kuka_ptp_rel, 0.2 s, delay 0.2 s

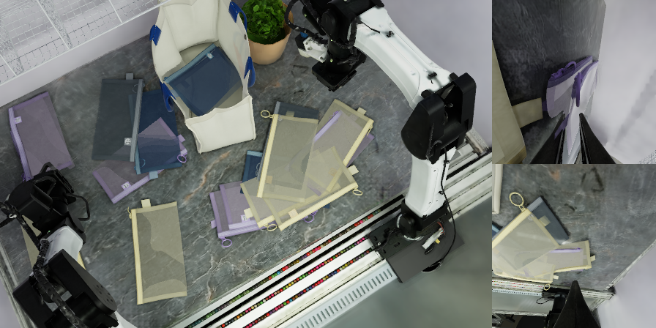R joints 2 116 109 -91 1 -11, 357 -295 147, -14 -3 -99, 22 -98 0, 0. L joints 11 126 68 27 13 -82, 555 377 30, 85 -6 -52, 52 -3 85, 20. Camera 102 87 1010, 22 -13 -97, -51 -86 0

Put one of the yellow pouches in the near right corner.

L: PTP_REL {A1 -2.43, A2 -7.42, A3 -5.80, A4 -0.95, A5 -1.08, A6 -0.05}
L: GRIP(25.7)
